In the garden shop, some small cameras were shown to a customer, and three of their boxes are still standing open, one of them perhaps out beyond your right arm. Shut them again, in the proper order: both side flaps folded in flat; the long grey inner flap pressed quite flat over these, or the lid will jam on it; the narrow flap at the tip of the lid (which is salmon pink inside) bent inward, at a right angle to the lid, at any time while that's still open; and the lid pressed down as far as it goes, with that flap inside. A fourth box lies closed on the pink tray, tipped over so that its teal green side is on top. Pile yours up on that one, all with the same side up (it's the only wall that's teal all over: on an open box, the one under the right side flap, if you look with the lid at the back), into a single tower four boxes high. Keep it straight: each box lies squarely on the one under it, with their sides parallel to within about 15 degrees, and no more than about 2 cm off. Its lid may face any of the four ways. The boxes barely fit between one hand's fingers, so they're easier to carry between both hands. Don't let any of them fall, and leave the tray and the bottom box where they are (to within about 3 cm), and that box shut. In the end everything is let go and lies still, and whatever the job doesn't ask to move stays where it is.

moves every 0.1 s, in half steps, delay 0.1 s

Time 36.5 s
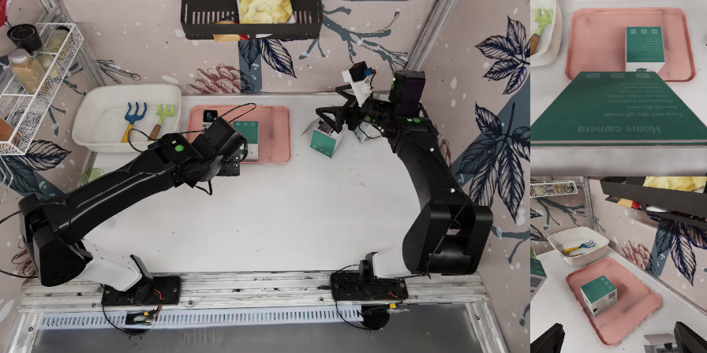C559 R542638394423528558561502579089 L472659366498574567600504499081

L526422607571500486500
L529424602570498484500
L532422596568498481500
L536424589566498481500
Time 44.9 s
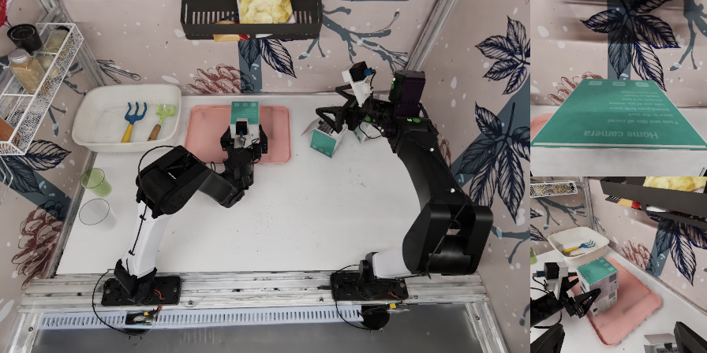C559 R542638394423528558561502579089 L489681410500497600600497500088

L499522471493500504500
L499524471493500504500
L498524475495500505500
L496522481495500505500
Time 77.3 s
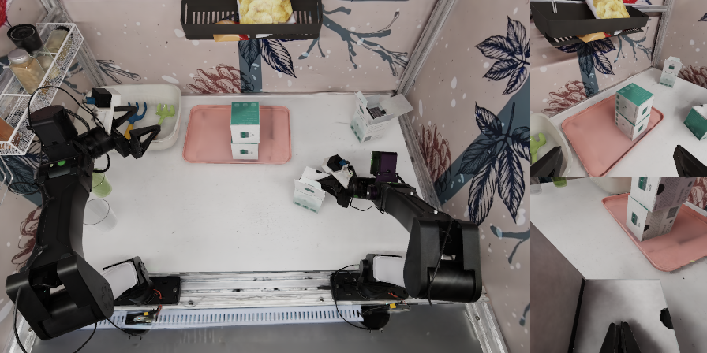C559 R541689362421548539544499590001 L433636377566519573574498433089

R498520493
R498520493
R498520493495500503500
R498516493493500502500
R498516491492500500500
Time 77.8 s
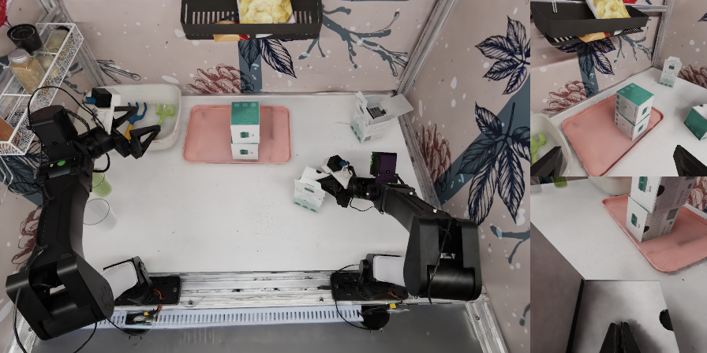C559 R540689363421547539544498590001 L433636377566519573574498433089

R500516490492502500500
R500516490492502498500
R500516490492502498500
R502514492492502498500
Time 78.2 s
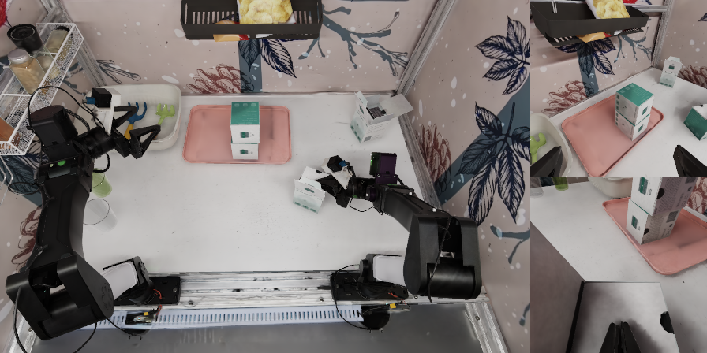C559 R540689363420545539543498590001 L433636377566519573574498433089

R502514492490502498500
R505496479478504489500
R510480465466508479500
R511460464465510465500
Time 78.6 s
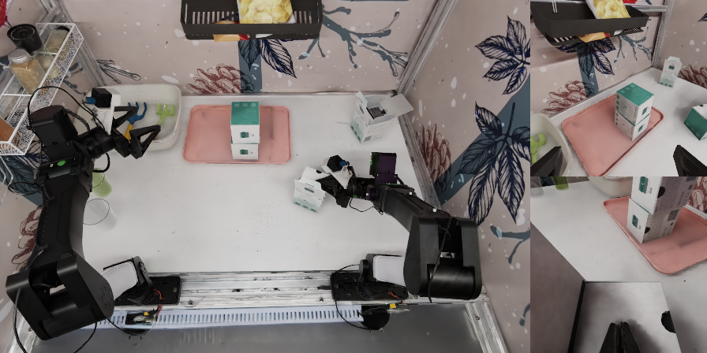C559 R540689362421549538544502590001 L433636377566519573574498433089

R513444470474508455500
R513426480483506449500
R515422481486508445500
R513420479487508441500
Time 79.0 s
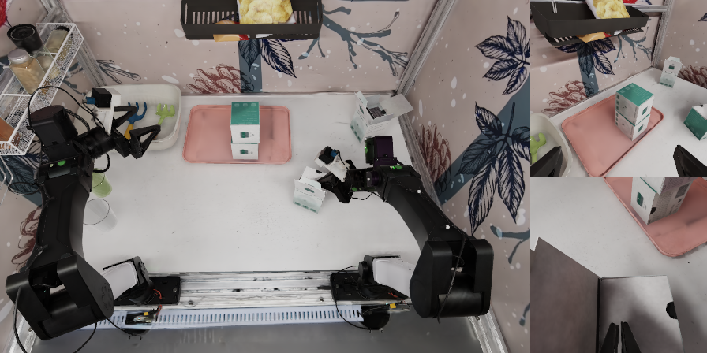C559 R540682358435569532547503588001 L433636377566519573574498433089

R514416475487510441500
R512416474487514441500
R511424472487518443500
R503442464488518446500
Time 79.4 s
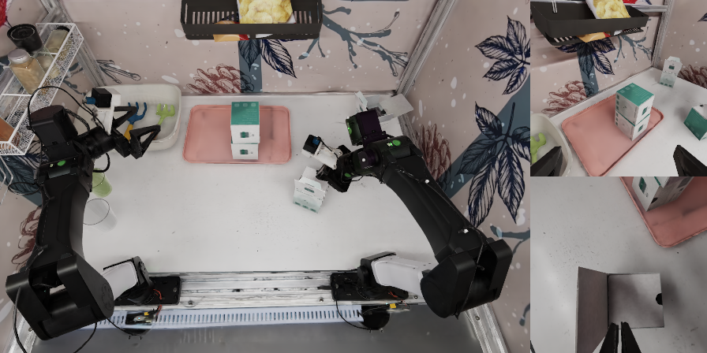C559 R538668356457586528546495589001 L433636377566519573574498433089

R496454458490518446500
R480466456495516452500
R466468461498512456500
R466498479504510474500
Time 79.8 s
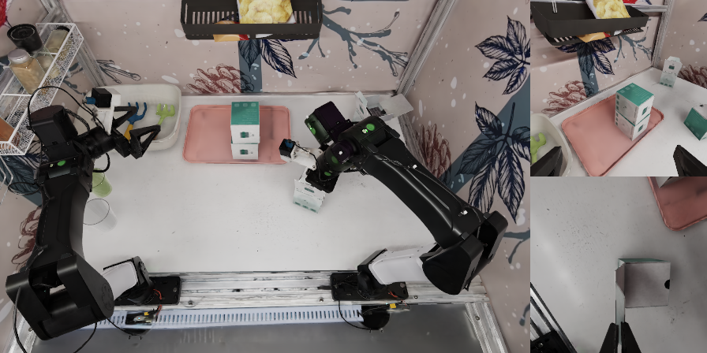C559 R531663348482596521543488590001 L433636377566519573574498433089

R469524499509508488500
R486524509511508498500
R488536514510502502500
R486544515509496506500
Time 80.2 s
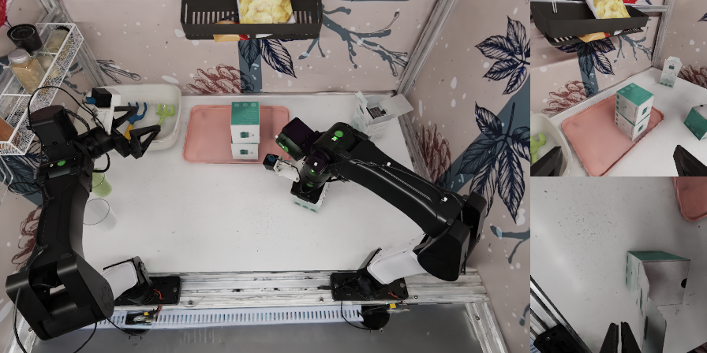C559 R528669344494598520542485589001 L433636377566519573574498433089

R489540512506494508500
R503506540508492510500
R512472571510490511500
R512464569510490511500
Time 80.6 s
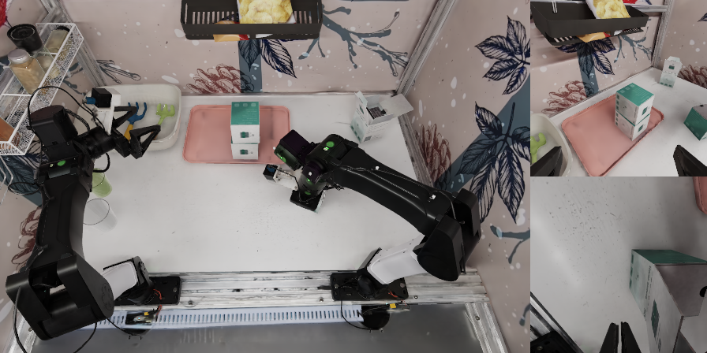C559 R530678345497598518541485590001 L433636377566519573574498433089

R507468574510488511500
R506472578510488511500
R506474578509492513500
R512480587510494511500
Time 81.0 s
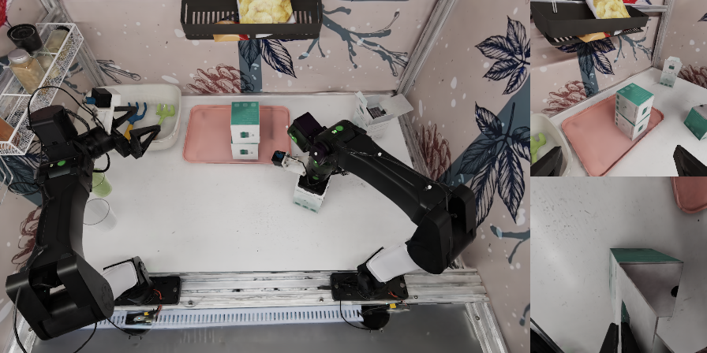C559 R535678355497598517541485590001 L433636377566519573574498433089

R514486588510492511500
R512486579510492511500
R512480579512494511500
R511470575512494511500
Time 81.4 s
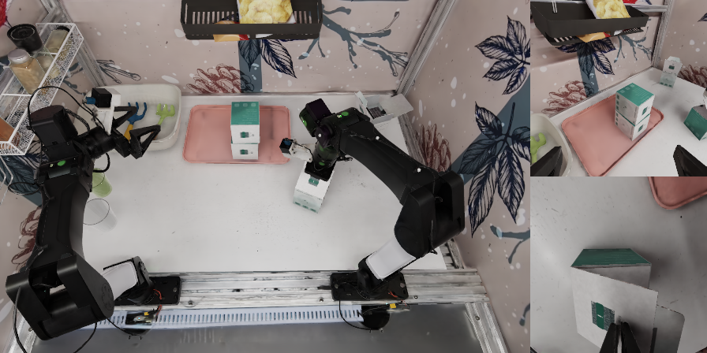C559 R540681366497599516542487590001 L433636377566519573574498433089

R510466577512496509500
R510468568510496509500
R505470557510496509500
R503472546508496508500
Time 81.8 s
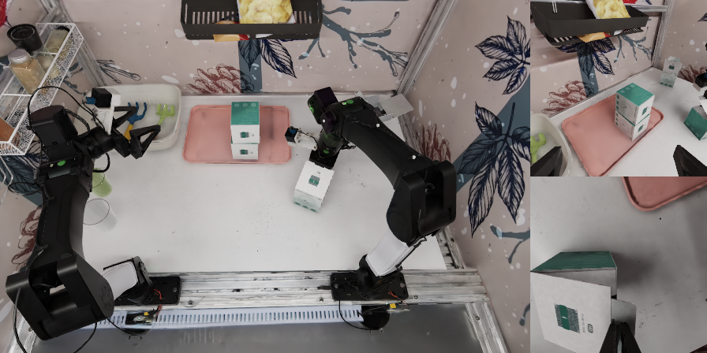C559 R543680375496598517543486589001 L433636377566519573574498433089

R500470541508496508500
R499472537508496508500
R502472535508496508500
R503474532509496506500
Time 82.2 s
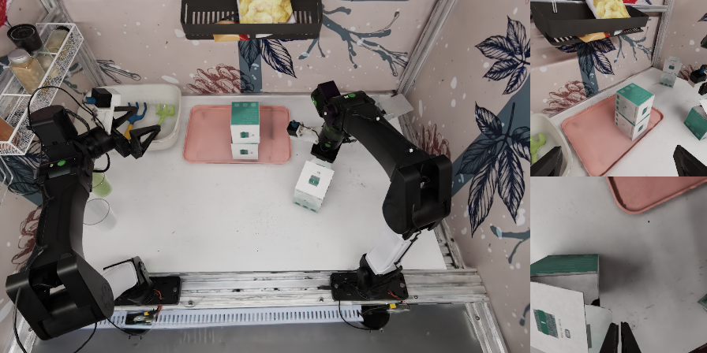C559 R544680379496598518543486589001 L433636377566519573574498433089

R502472533509498506500
R501472529509498506500
R500472525509498506500
R498474518507498506500
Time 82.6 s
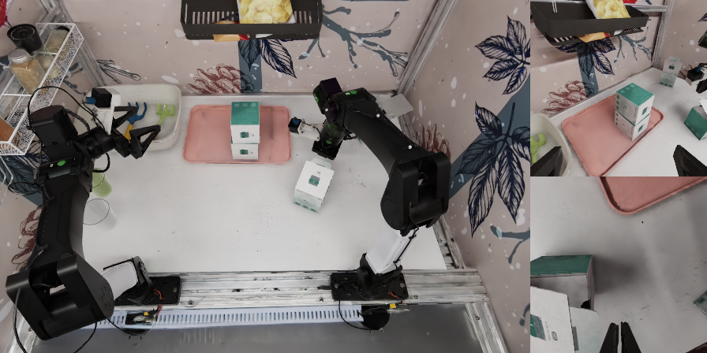C559 R545680382496598518543485589001 L433636377566519573574498433089

R496474518506496508500
R496474518506496508500
R497480514507498506500
R499488506
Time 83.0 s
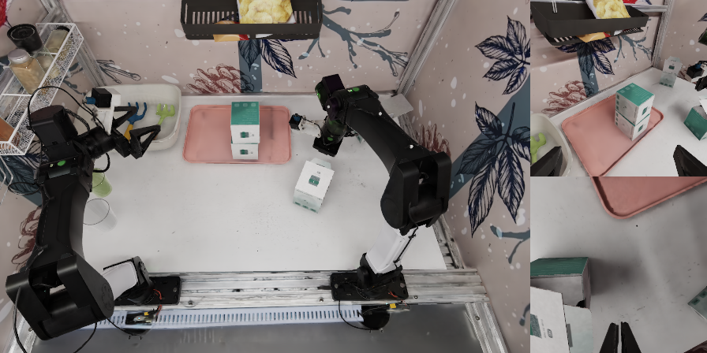C559 R545677384494598520543484589001 L433636377566519573574498433089

R498494501
R498494501
R500494502
R500494502
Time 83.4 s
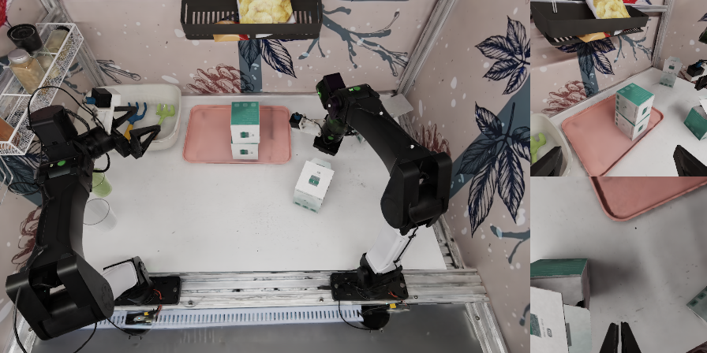C559 R545677384493598520542484589001 L433636377566519573574498433089

R500496502
R500496500
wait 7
R498516508504502501500
R496534516508502502500
R499556514504504501500
R502566509
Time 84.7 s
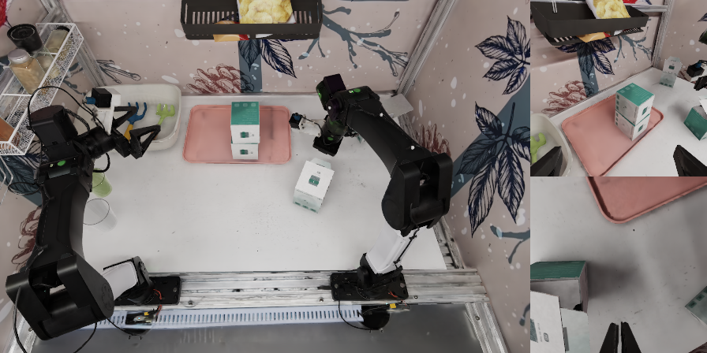C559 R545679384492597522542483589001 L433636377566519573574498433089

R497550497500506500500
R494536484
R489520479
R487512476
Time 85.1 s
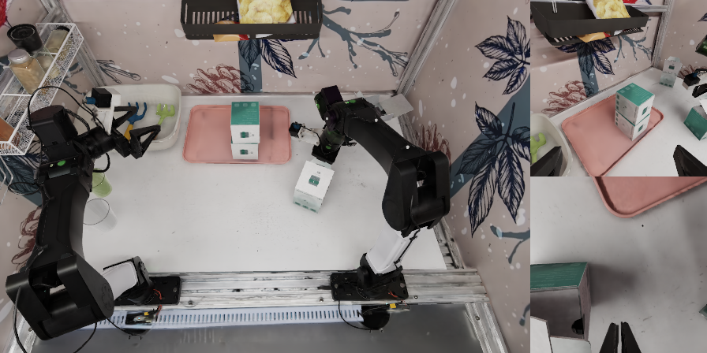C559 R545686382493598521544485588001 L433636377566519573574498433089

R485512478
R487518478
R490522475499502498500
R490524475
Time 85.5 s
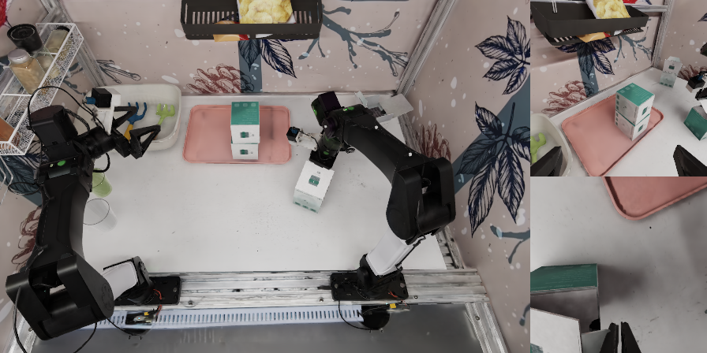C559 R543686379492597522544483588001 L433636377566519573574498433089

R493520478497500497500
R498516481495498497500
R508500492491498494500
R517486498489498493500
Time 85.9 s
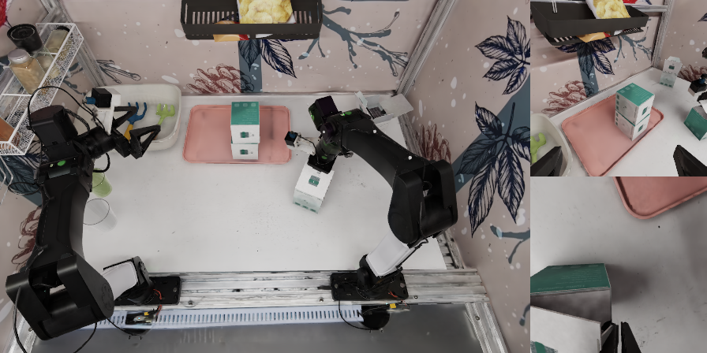C559 R542687377492597522544484588001 L433636377566519573574498433089

R514448503493502496500
R509424506495502497500
R500446492495502497500
R495480476491500496500
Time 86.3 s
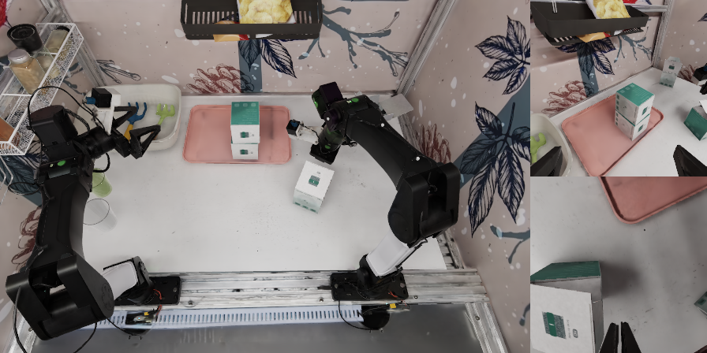C559 R542675379491596525545482588001 L433636377566519573574498433089

R496510464487500493500
R494510466489500493500
R494504474495500497500
R495502478
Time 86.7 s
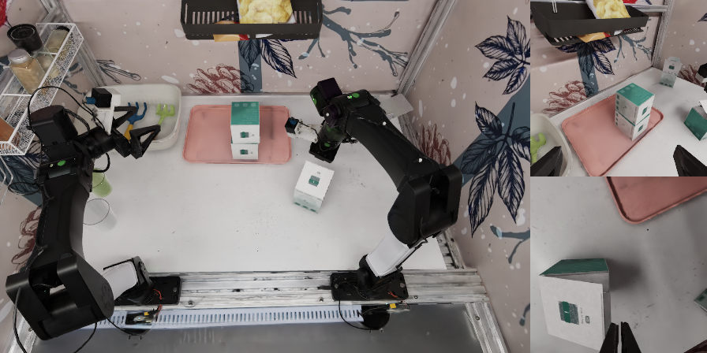C559 R541673376492597522544484589001 L433636377566519573574498433089

R495502478
R493504478
R496508483
R501512486497502495500
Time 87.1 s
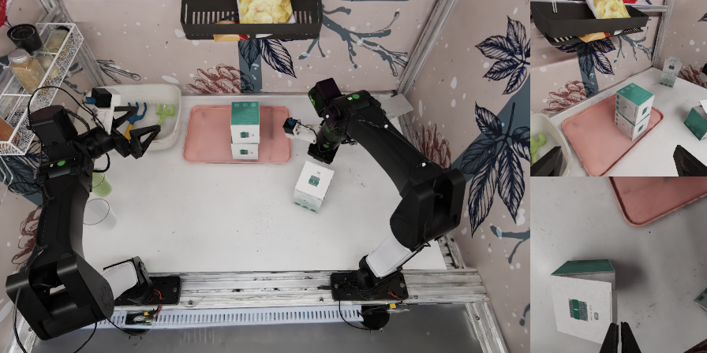C559 R539671374491597522544484588001 L433636377566519573574498433089

R502512490
R504512493
R501512494
R501514494
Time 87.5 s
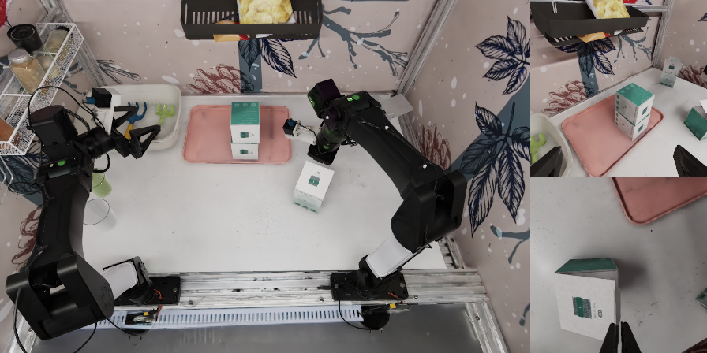C559 R540671373491597522544484588001 L433636377566519573574498433089

R501512496
R500508498
R500504500
hold
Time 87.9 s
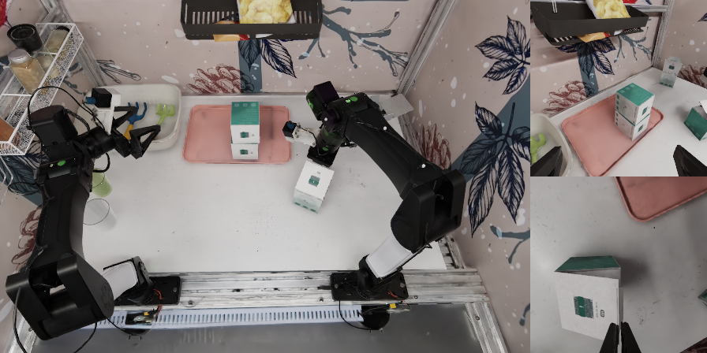C559 R540672372493597521544484588001 L433636377566519573574498433089

hold
hold
hold
R495504485491498504540
R491508467480498507540
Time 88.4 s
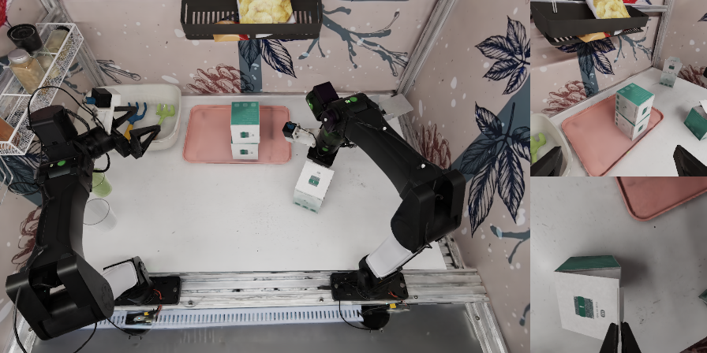C559 R540672372493598521544484588011 L433636377566519573574498433089

R489510458473498510540
R489512452471498511540
R488512454471500511538
R488512456469500511519
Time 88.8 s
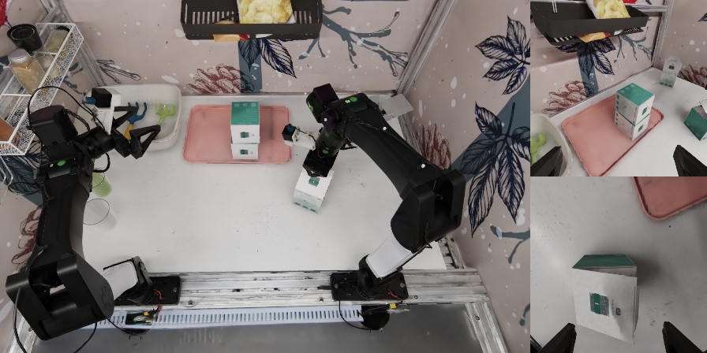C559 R538673367489599514543492590077 L433636377566519573574498433089

R486512457469500511505
R485512459471498511500
R487524470475498510500
R489538477479498511500
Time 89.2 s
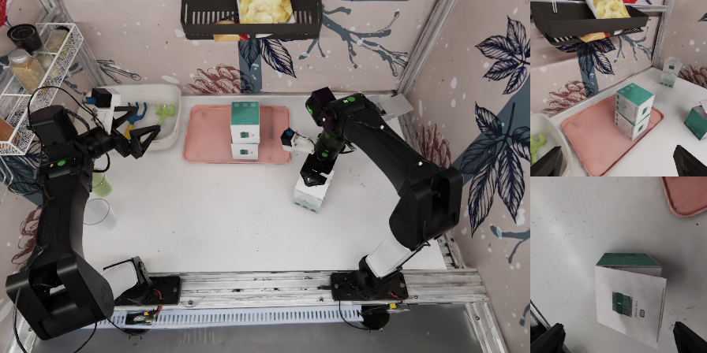C559 R536675362485599503543504590088 L433636377566519573574498433089

R495554485480500506500
R499556494485500505500
R501548504491500504500
R502540509495500505500
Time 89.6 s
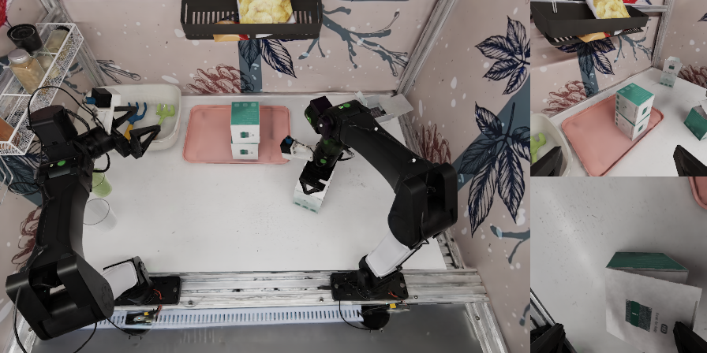C559 R536682359484599495543511590088 L433636377566519573574498433089

R500530508
R499526506
R498524501495498503500
R500526498493498502500
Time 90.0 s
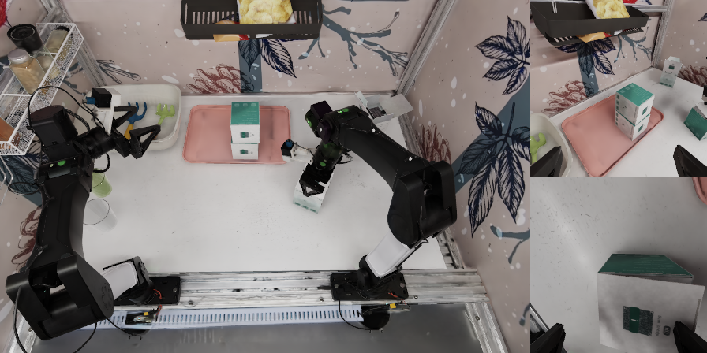C559 R537685360483599496544511589088 L433636377566519573574498433089

R500526498493498502500
R500528498493498502500
R500522498493498502500
R500516498493498502500
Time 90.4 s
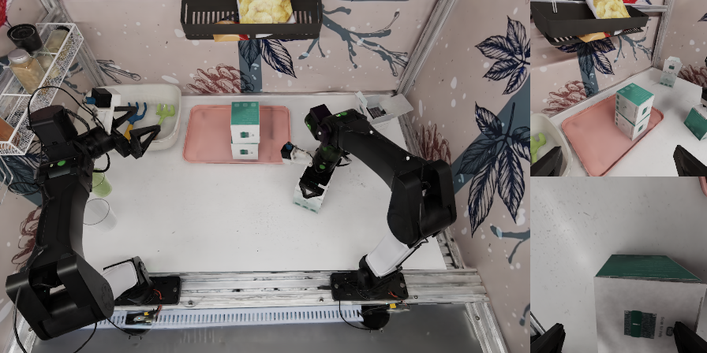C559 R537688360484599495543511589088 L433636377566519573574498433089

R500512498493498502500
R500510498493500502500
R501510496493500502500
R501510496493500502500
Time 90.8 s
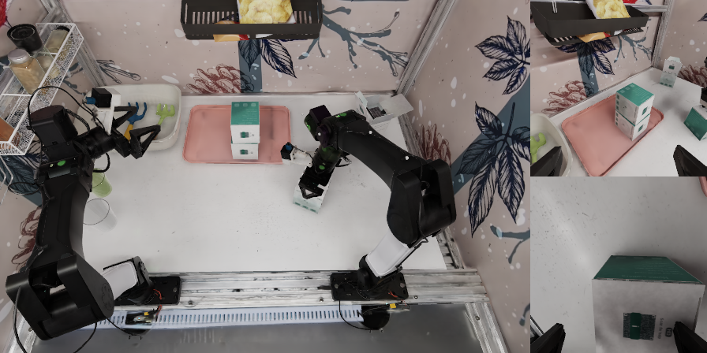C559 R537689360483599495543511589088 L433636377566519573574498433089

R501508496493498502500
R501508496494498501500
R501508496
R501508496
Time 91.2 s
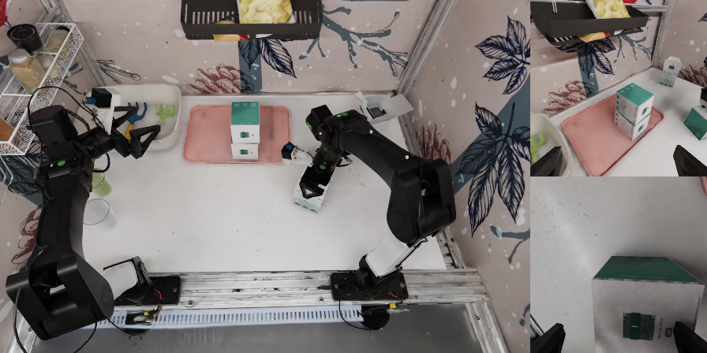C559 R537689360482598495543513589088 L433636377566519573574498433089

R501508496
R501486496
R503464497
R511468513
R518474527
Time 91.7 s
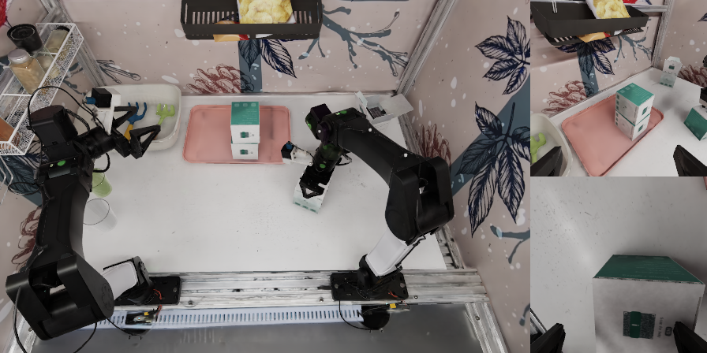C559 R537688360483598493543514589088 L433636377566519573574498433089

R523486534
R517492531
R508498516
R501498506
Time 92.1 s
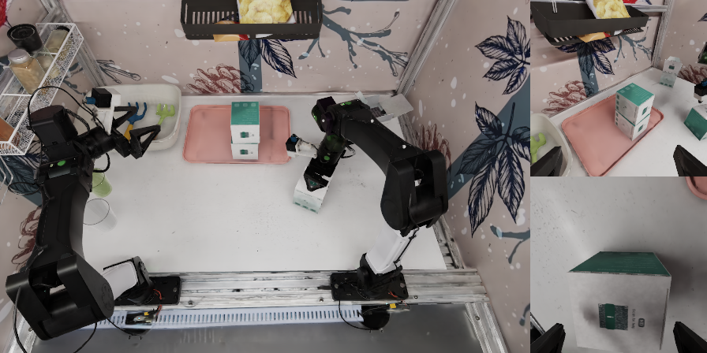C559 R540688365483598491544516588088 L433636377566519573574498433089

R498502501
R498508500
R498512500
R496512499
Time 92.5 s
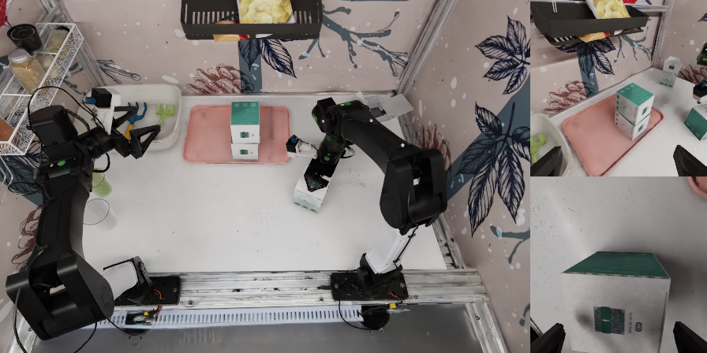C559 R541690365483598491543516589088 L433636377566519573574498433089

R495506503
R495500503
R495496503
R496494501
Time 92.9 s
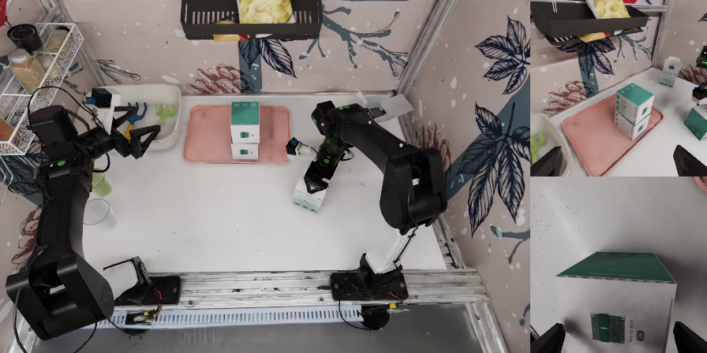C559 R541692365483598491543516589088 L433636377566519573574498433089

R496494501
R498494501
R498494500
R498494500
R498494500
R498494500
R500494500
R500494500
R500494500
hold
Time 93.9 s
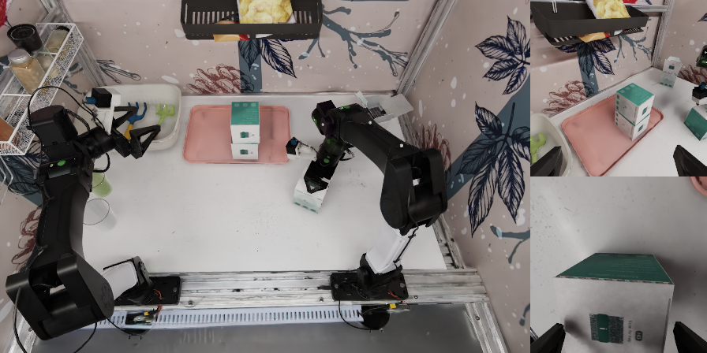C559 R540691366483598492543515589088 L433636377566519573574498433089

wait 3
R497500495
R496500491
R495500488
R493502486
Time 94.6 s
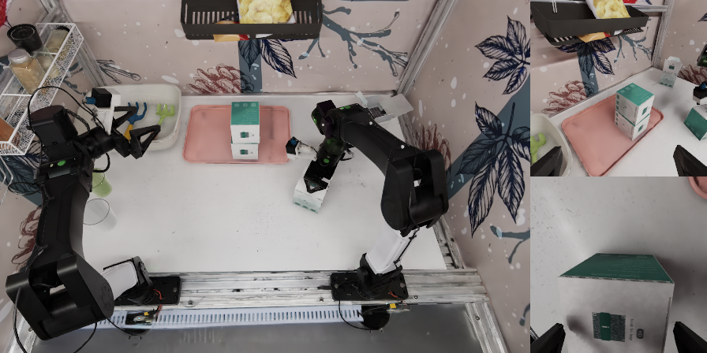C559 R540691365483598492543514589088 L433636377566519573574498433089

R493508486
R495514486
R496516489
R495518486
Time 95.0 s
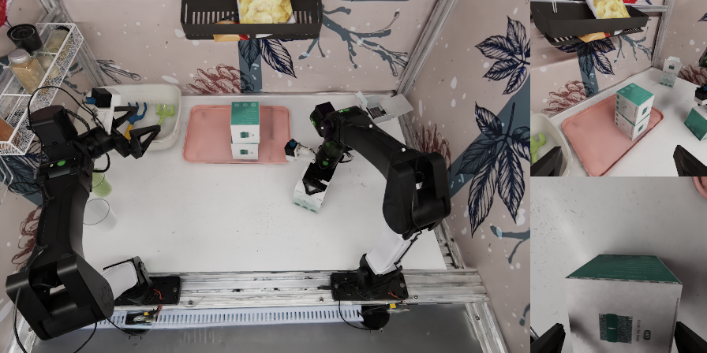C559 R539691364482598493543514589088 L433636377566519573574498433089

R495520486
R495518485
R497520487501502496500
R498522489505502495500
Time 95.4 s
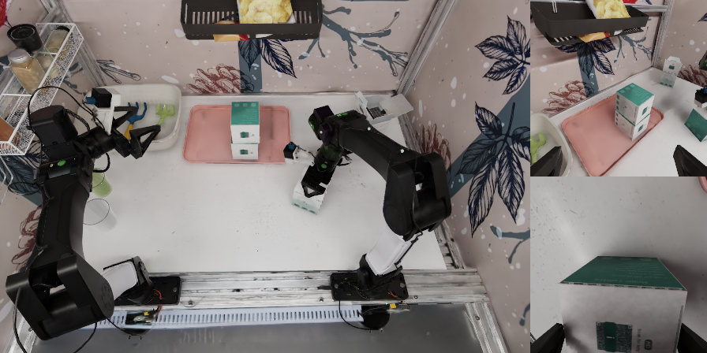C559 R538693363482598494543513589088 L433636377566519573574498433089

R500524492510502492500
R501520494508500494500
R503522497508500492500
R504524499509502490500
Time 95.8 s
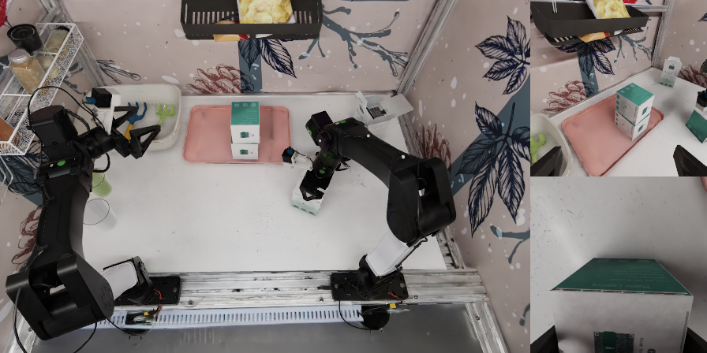C559 R538695362483599499543508590088 L433636377566519573574498433089

R504526499513502489500
R504520499510502492500
R504512501506502493500
R505508503
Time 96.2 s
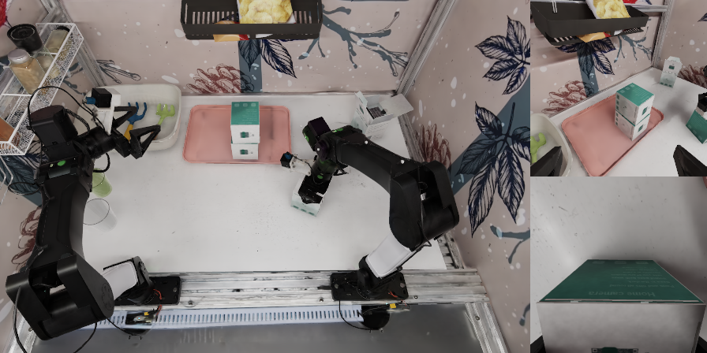C559 R538698361486599504543502590088 L433636377566519573574498433089

R505508503
R505508503
R505508503
R503508503
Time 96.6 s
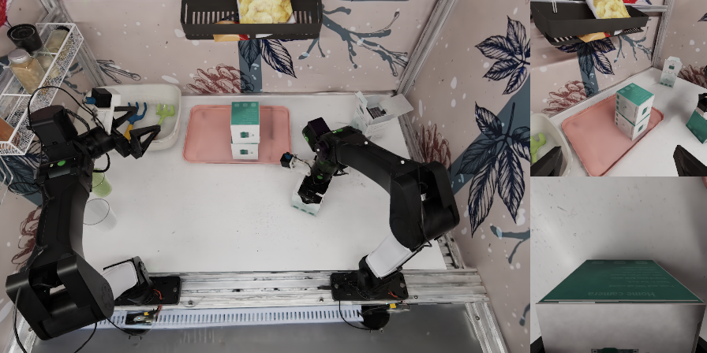C559 R538698361487599505544501590088 L433636377566519573574498433089

R504508501
R502506500
R502506500
hold
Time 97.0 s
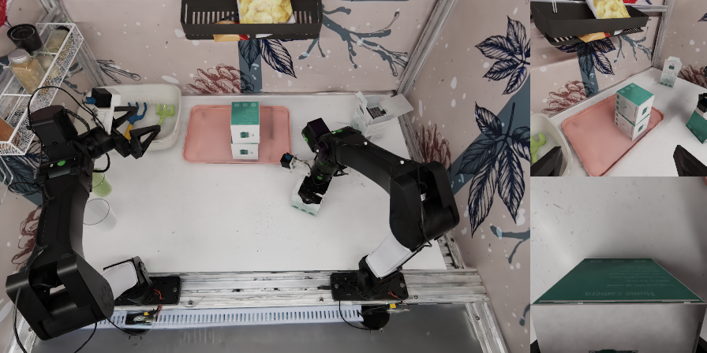C559 R538698362488599505544500590088 L433636377566519573574498433089

hold
hold
hold
hold
hold
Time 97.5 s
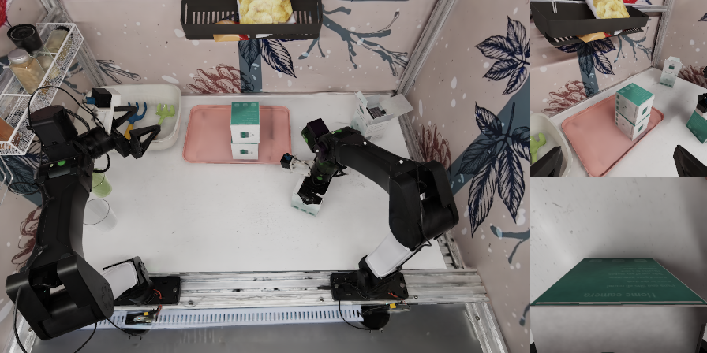C559 R538699361489599505544501590088 L433636377566519573574498433089

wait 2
R500500500500500500486
R500500500500500500486
R500500500500500500489
R500500500500500500492
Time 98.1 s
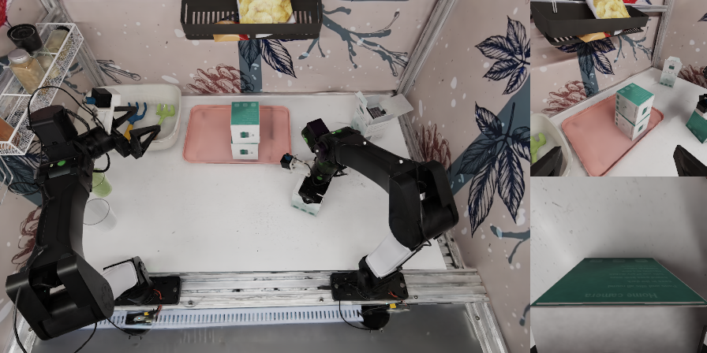C559 R538699361489599505544501590082 L433636377566519573574498433089

R500500500500500500493
R500500500500500500493
R503470495498502500490
R505442487494504499490
R496408501507510506504
R483380521523518516500
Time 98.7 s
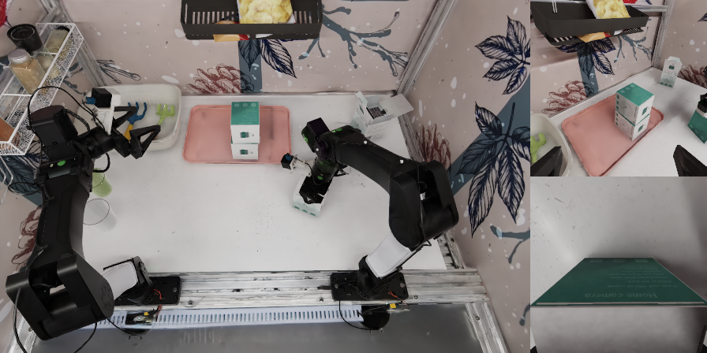C559 R539697361490599503545502589081 L433636377566519573574498433089

R476370531538524523500
R472366532546526530490
R472368532548528530490
R471370534550528532490
